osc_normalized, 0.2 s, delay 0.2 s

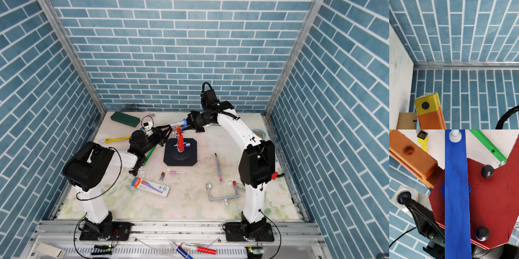R 391 -18 245, 10 78 -62, -85 -25 -46, 14. L 437 58 188, 74 -67 0, 0 0 100, 25. Camera -151 -63 861, 65 -1 -76, 0 -100 1

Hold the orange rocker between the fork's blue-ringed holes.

[-0.022, -0.019, -0.027, -0.008, -0.012, -0.008, 1.00, 0.005, 0.000, -0.005, 0.003, 0.006, 0.011, 0.46]
